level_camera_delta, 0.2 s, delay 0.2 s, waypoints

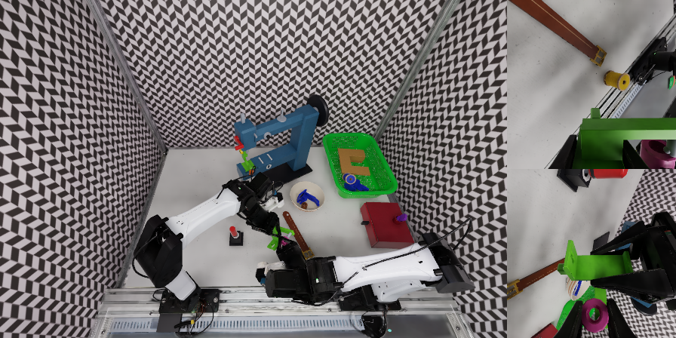R 86 695 253, -20 54 82, -40 -81 44, 26. L 58 723 300, 53 81 -22, 66 -57 -49, 36. Camera 884, -1 78 63, 100 2 0

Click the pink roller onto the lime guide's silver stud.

R500493501501500503474 L499500499499500500464
